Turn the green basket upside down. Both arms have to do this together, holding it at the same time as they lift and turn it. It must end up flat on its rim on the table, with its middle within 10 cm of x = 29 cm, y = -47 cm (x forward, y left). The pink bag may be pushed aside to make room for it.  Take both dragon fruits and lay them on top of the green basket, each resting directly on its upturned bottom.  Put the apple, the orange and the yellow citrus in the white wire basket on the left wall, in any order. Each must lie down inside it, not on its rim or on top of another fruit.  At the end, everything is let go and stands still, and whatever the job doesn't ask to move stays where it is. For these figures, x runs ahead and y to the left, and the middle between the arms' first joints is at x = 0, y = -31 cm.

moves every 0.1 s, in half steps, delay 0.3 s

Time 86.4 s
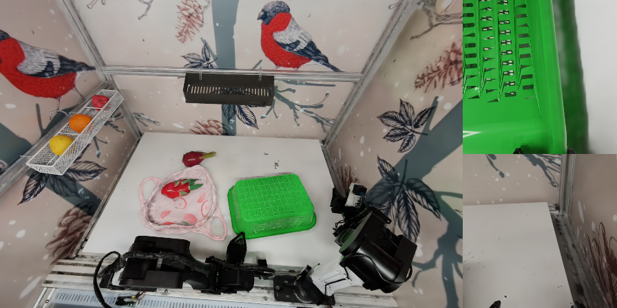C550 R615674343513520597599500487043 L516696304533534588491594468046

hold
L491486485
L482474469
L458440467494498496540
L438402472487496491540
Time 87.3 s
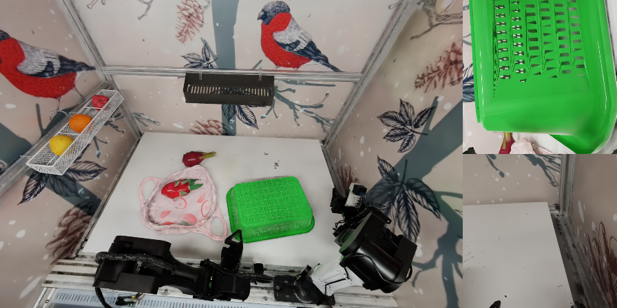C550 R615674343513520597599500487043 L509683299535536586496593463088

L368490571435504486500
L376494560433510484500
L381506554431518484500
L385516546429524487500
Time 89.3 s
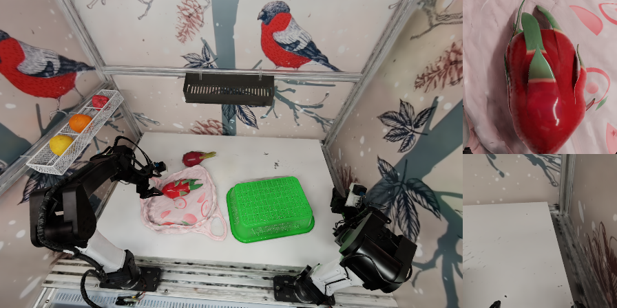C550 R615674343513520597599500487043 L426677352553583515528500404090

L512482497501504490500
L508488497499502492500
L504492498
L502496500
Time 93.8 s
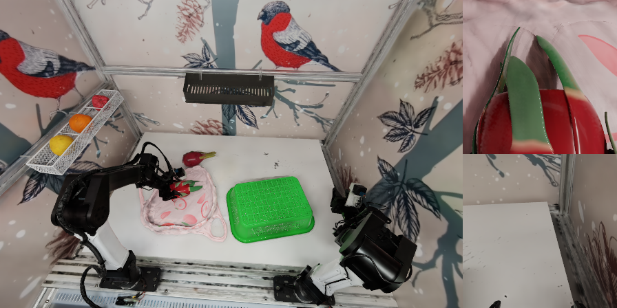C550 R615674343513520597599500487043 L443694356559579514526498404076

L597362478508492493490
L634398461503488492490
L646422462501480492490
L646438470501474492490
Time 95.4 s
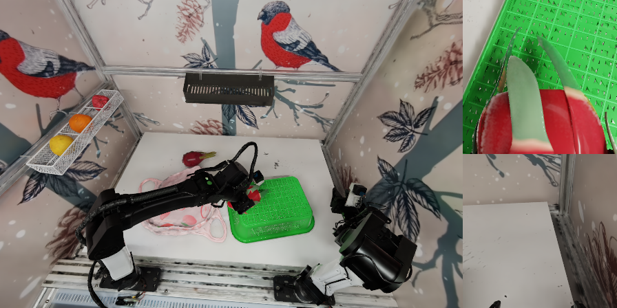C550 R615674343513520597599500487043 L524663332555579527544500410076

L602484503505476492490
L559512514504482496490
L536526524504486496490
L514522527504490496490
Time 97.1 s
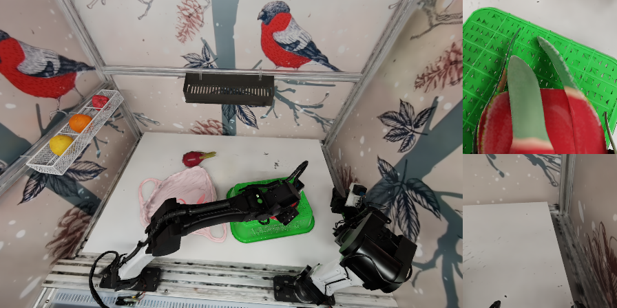C550 R615674343513520597599500487043 L557669328555575538557500418076

L498502502
hold
hold
hold
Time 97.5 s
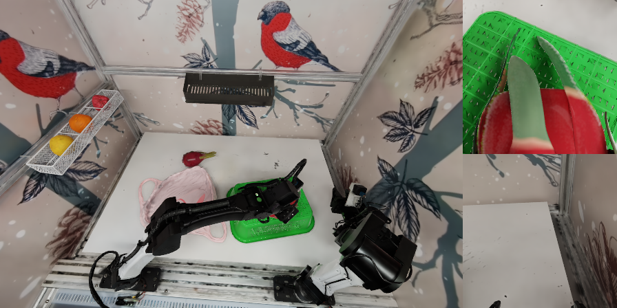C550 R615674343513520597599500487043 L556669329555574538558500418076

L500502498500502502515
L500502498500502502515
L500502498500502500514
hold
L502494498
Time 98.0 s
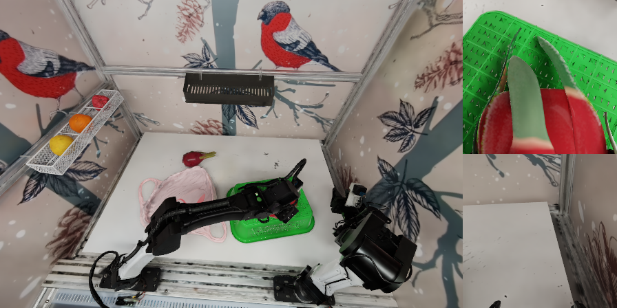C550 R615674343513520597599500487043 L556670329554575538558500418089

L502490498
L491470489
L479450481
L464420472
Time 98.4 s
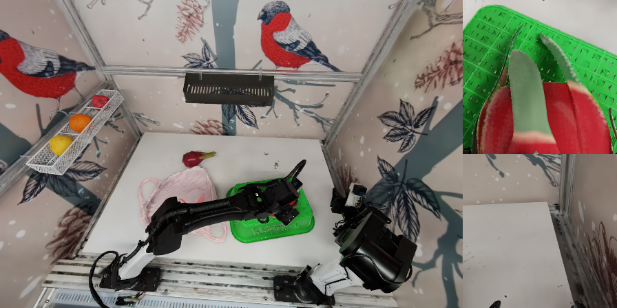C550 R615674343513520597599500487043 L556671329554575538558500418090

L456388467
L425362485501502492500
L398354501501502492500
L370394531498506494500
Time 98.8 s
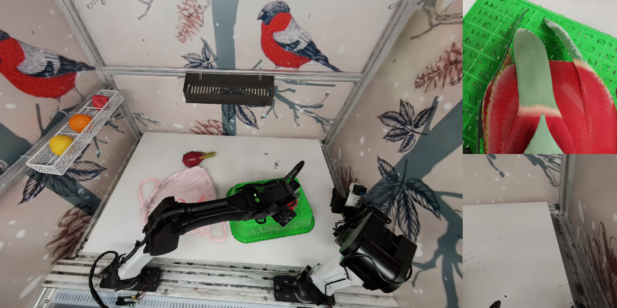C550 R615674343513520597599500487043 L551669328551578537557501418090

L358434565496506494500
L353474586492508497500
L365488585494512494500
L381484576495518490500
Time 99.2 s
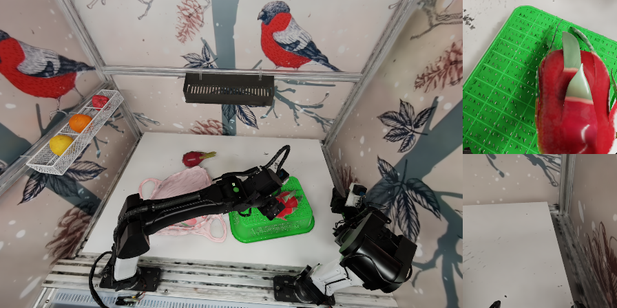C550 R615674343513520597599500487043 L533653331553577536557499418090

L388474571497522488500
L391468573499524486500
L389472573499524486500
L384490566497524490500
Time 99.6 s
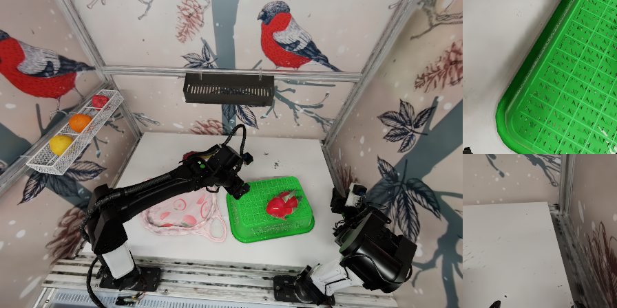C550 R615674343513520597599500487043 L507659349549581530559494419090

L386502562495526492500
L390516559493526492500
L392530563494526494500
L394532569493526492500
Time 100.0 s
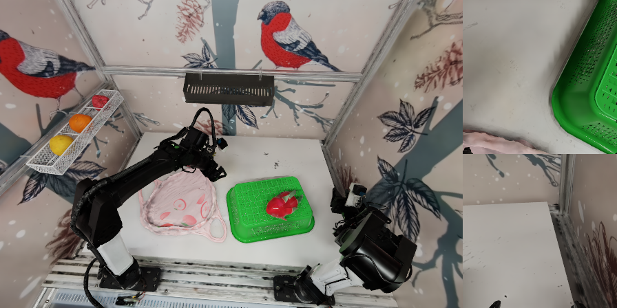C550 R615674343513520597599500487043 L484659365553580527556490418090

L396526571495526492500
L397522573495524492500
L394524569495524492500
L403524556493522492500
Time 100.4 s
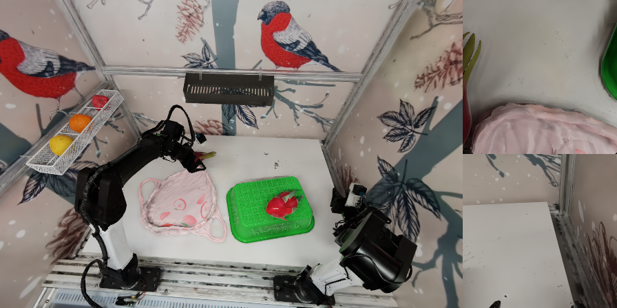C550 R615674343513520597599500487043 L462668380554582520553485416090

L415522546491522493500
L443512524491518493500
L467502510491516493500
L491492491491514491500
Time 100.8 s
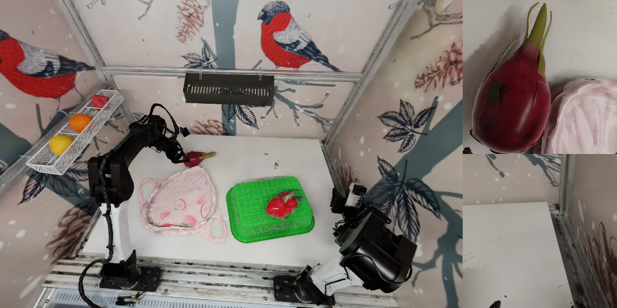C550 R615674343513520597599500487043 L442676395555582516548484414090

L503486486493512490500
L509486481493508490500
L511486483495506492500
L511484489497504492500
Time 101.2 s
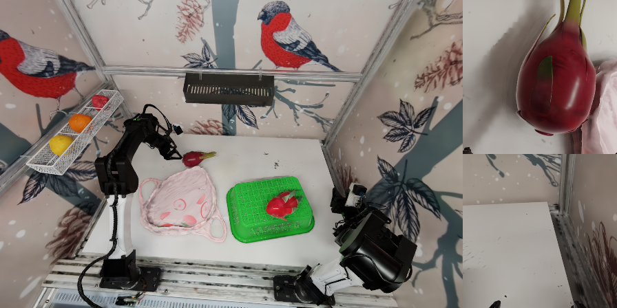C550 R615674343513520597599500487043 L436678400556582512544483412090

L512484493497502492500
L512484493497502492500
L510484493497502492500
L510488495497502492500
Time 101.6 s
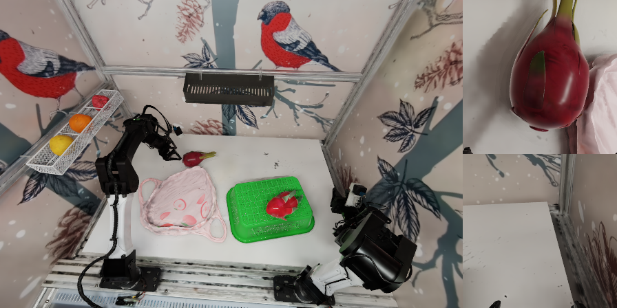C550 R615674343513520597599500487043 L436678398556582510542482411090

L508492495
L504498496
hold
hold
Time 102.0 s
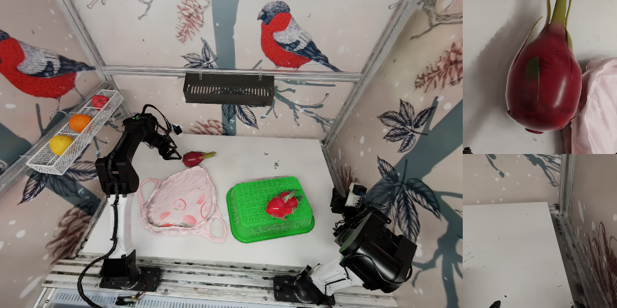C550 R615674343513520597599500487043 L437676398559580509541480411090

hold
hold
L511516517506496502500
L524532534512494501500
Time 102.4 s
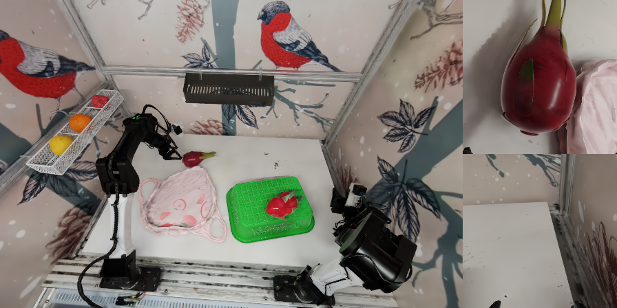C550 R615674343513520597599500487043 L437676397560580508541479411090

L546560529508496501500
L560566522506498502500
L563558520506498502500
L557550520506498504500
L541546519504496504500
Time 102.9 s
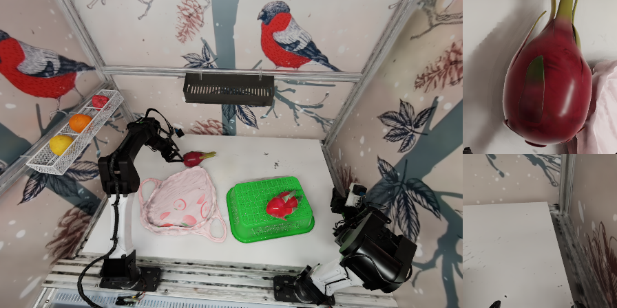C550 R615674343513520597599500487043 L441685399560579508541478412090

L535550516502496504500
L524554506498496504500
L520550503496496504500
L514536501496496506500
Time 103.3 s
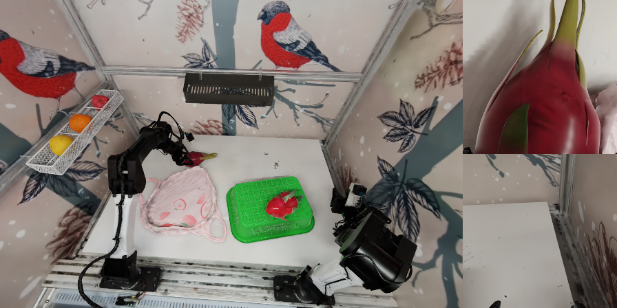C550 R615674343513520597599500487043 L450691400561578509539480410090

L510522503498496506500
L506514502498496506500
L502514502498496506500
L502514502500496506460
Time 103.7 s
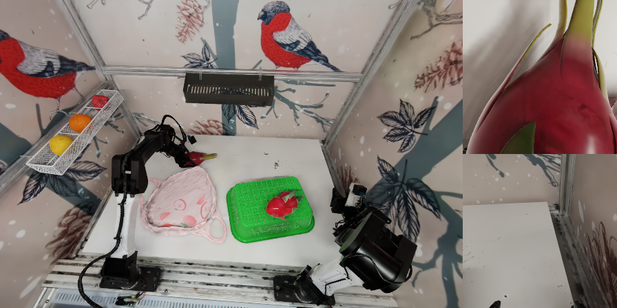C550 R615674343513520597599500487043 L451695400561579508540478411090

L502514502500496506460
L502514502500498506460
L502510500500498506460
L502510500500500506460
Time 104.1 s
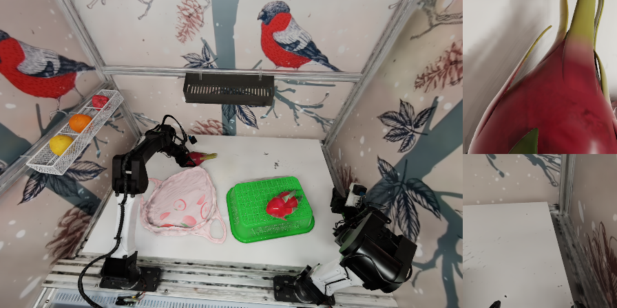C550 R615674343513520597599500487043 L452696400561579509541478411080

L500508500500500504460
L500508500
L502508500
L502508500
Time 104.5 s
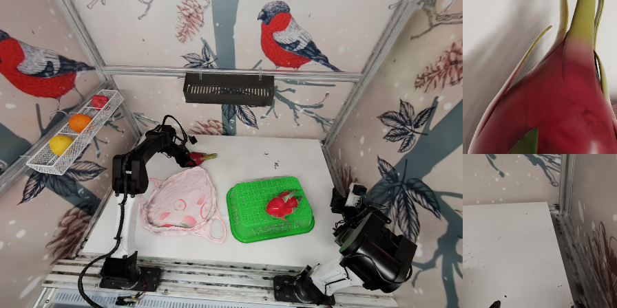C550 R615674343513520597599500487043 L452696400561579509542478412080

L500508500
L500508500
L500508500
L500508500
L500508500
L500508500
L500508500
L502508500
L502506500
L502506500
L500482498
L498456498
L499416490
L501376486
L531358460
L562350436504500496490
L596364408504500494490
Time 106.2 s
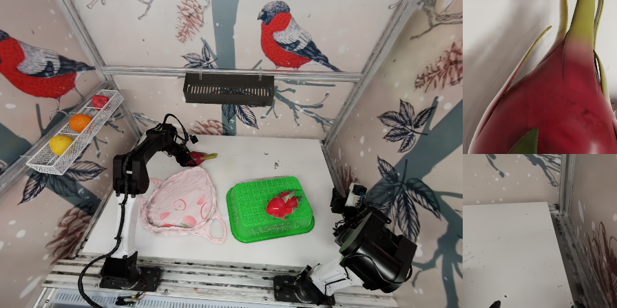C550 R615674343513520597599500487043 L452693400557581508542479412080

L618378400505500492490
L622398406507498491490
L617412418509494491490
L613416424509492491490
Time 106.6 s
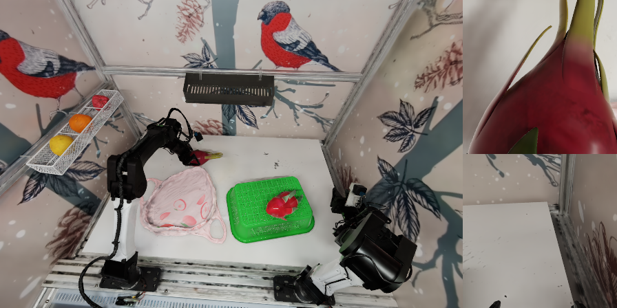C550 R615674343513520597599500487043 L462680389556583505541478412080

L611414427511490489490
L613408426511490489490
L615408424509490487490
L615408424509490487490
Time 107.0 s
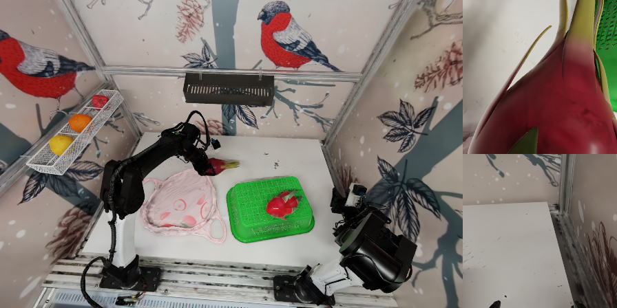C550 R615674343513520597599500487043 L485673369555584503539478411080

L613412422507488488490
L611418421507488490490
L611420425507488490490
L599434445507488488490
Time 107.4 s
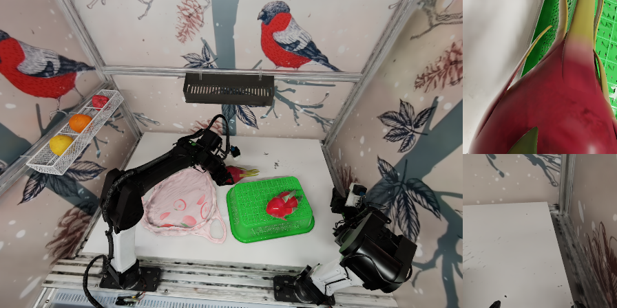C550 R615674343513520597599500487043 L506666353555584504539479410080

L588450468509488483490
L560488494505488486490
L539516515503490490490
L522526523503492492490
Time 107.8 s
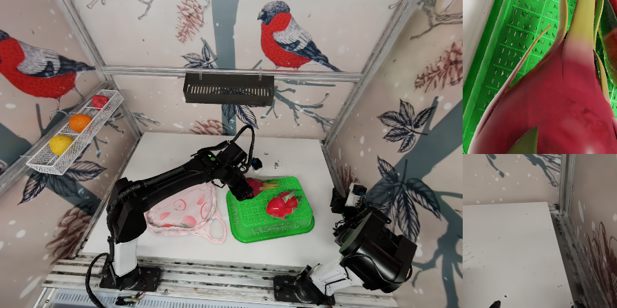C550 R615674343513520597599500487043 L523662337555584506538481410080

L515528519503496492490
L511514517503498490490
L513504519505498488490
L515492517505498488490
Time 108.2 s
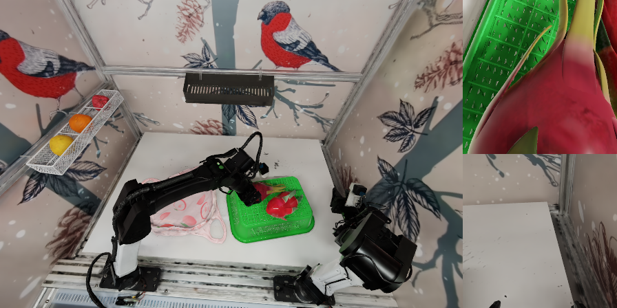C550 R615674343513520597599500487043 L526670337554584508543481411080

L511490513503500490490
L505488512502500494490
L501488512
L503488510
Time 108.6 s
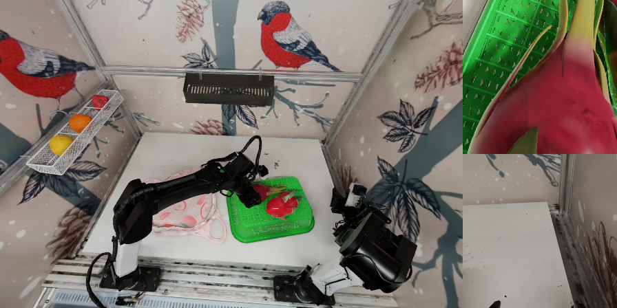C550 R615674343513520597599500487043 L527672338556582510543481411080

L503488510
L505490508
L504490506
L504490506
L504490506
L504490506
L504490504
L504492504
L502492502
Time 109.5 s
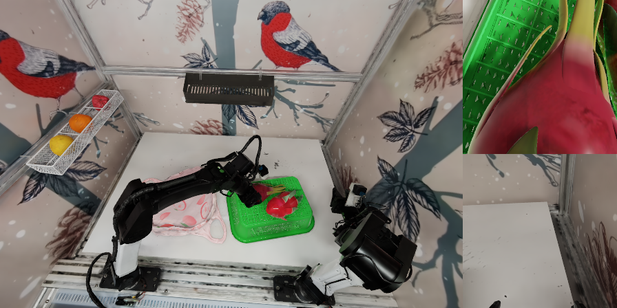C550 R615674343513520597599500487043 L528671339557582509542481411080

L502494502
L502494500
L502494500
L502494500
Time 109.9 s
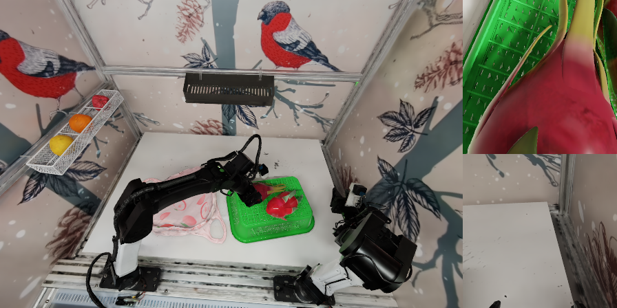C550 R615674343513520597599500487043 L528671339557581510542481411080

L502496500
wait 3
L500498500500500500514
L500498500500500500511
L500498500500500500510
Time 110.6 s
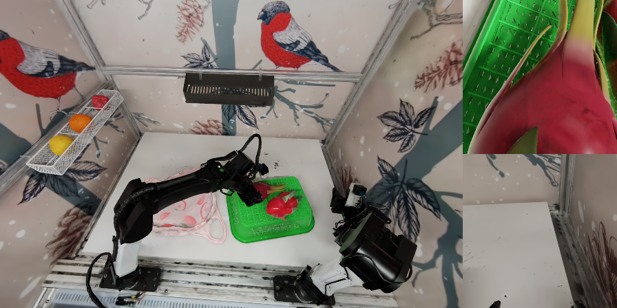C550 R615674343513520597599500487043 L528671339558581510542481411080

hold
L496504498
L496504498
L486484495
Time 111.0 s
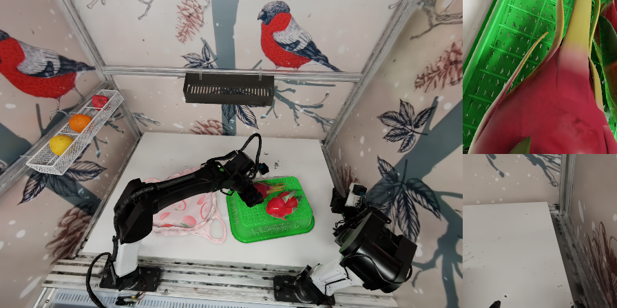C550 R615674343513520597599500487043 L529670340558581510542481411090

L476466494
L463442490
L451416487
L437388482
L426378479
L402388470
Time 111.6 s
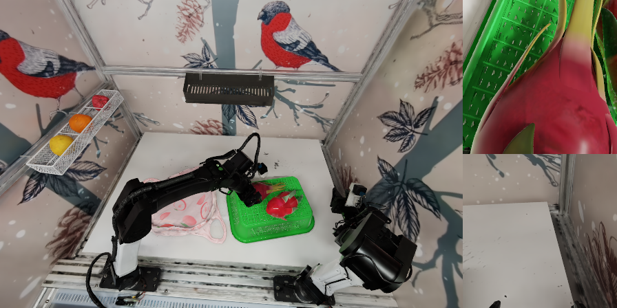C550 R615674343513520597599500487043 L525667339557582509543480412090

L382404466
L377434462496502504500
L383464457494504506500
L411494460491504511500
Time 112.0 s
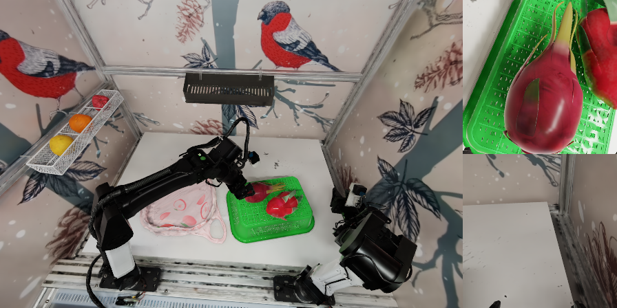C550 R615674343513520597599500487043 L514647339561579513543482411090

L438510464491506511500
L458514471491504509500
L466514472492504507500
L472508478494502504500
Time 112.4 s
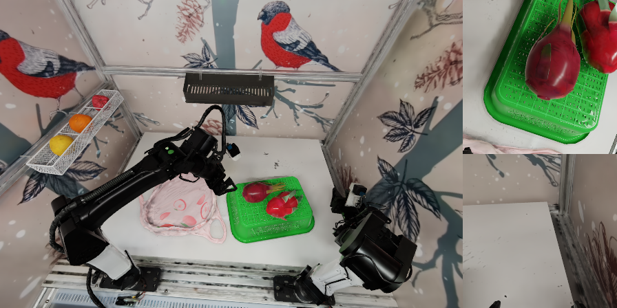C550 R615674343513520597599500487043 L501639336561578513543482411090

L479506479496502504500
L483506481496502504500
L485508483494502504500
L485508483494502504500
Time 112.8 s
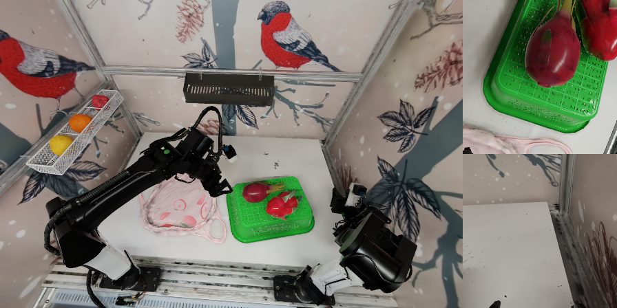C550 R615674343513520597599500487043 L498640335560579512542481411090

L485508483494500504500
L487506487
L489504491
L496502496
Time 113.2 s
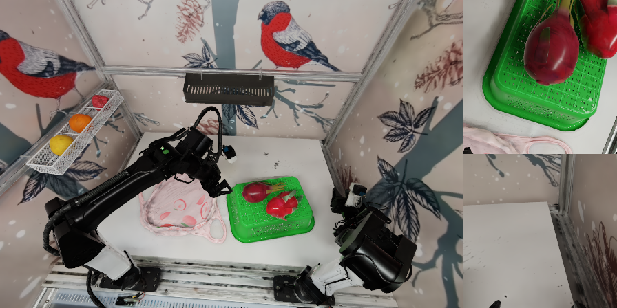C550 R615674343513520597599500487043 L498640334559580511542481411090

hold
hold
hold
hold
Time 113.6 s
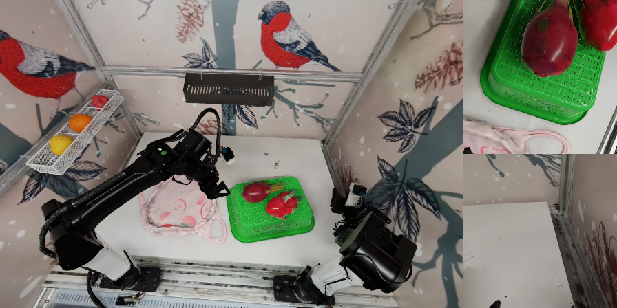C550 R615674343513520597599500487043 L496641333558581510542480411090

hold
hold
hold
hold
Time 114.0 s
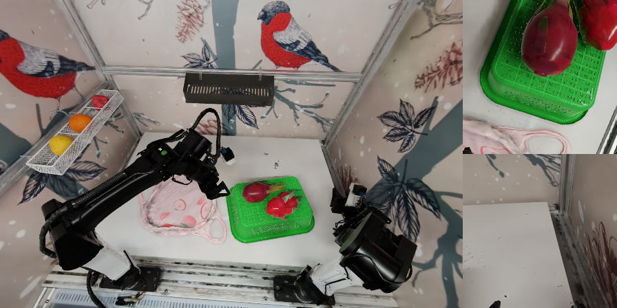C550 R615674343513520597599500487043 L496641333558581510542480411090

hold
hold
hold
hold
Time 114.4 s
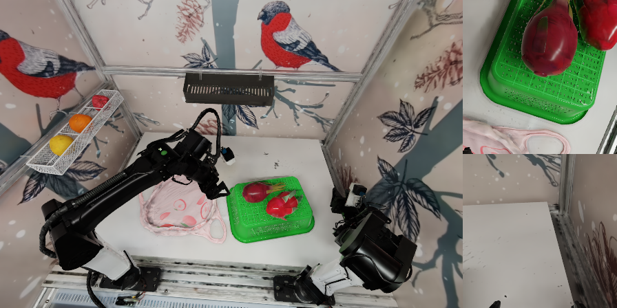C550 R615674343513520597599500487043 L496641333558581510542480411090

hold
hold
